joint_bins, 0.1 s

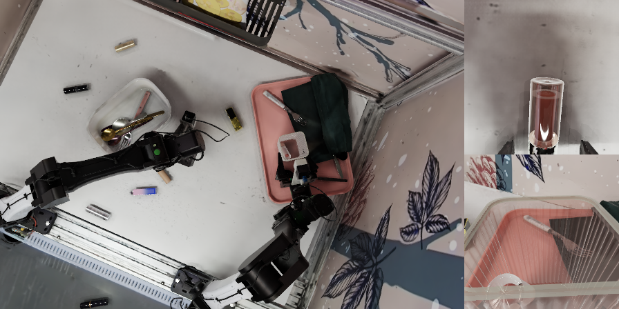R joints -26 130 55 55 -59 -16, 478 -382 53, 82 54 -18, 55 -83 -1, 67. L joints -47 142 122 -55 -6 -49, 373 -78 17, 23 -9 -97, 3 -100 10, 50. Camera 321 -254 1115, 8 4 -100, 39 -92 0

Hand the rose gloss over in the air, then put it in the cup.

128 128 128 128 128 128 77 128 128 128 128 128 128 141
